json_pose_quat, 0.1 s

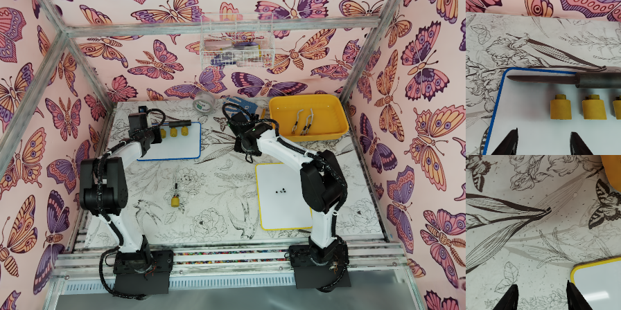R 392 -80 119, 46 -2 -89, -23 -97 -9, 43. L 500 315 96, 74 6 -68, 8 -100 0, 48. Camera -150 -9 974, 51 -1 -86, -4 -100 -1
{"right": {"position": [0.392, -0.080, 0.119], "rotation": [0.018, -0.964, 0.121, -0.234], "gripper": 0.043}, "left": {"position": [0.500, 0.315, 0.096], "rotation": [0.015, -0.914, -0.035, -0.403], "gripper": 0.048}}

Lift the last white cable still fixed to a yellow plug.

{"right": {"position": [0.377, -0.051, 0.116], "rotation": [0.022, -0.964, 0.118, -0.237], "gripper": 0.044}}
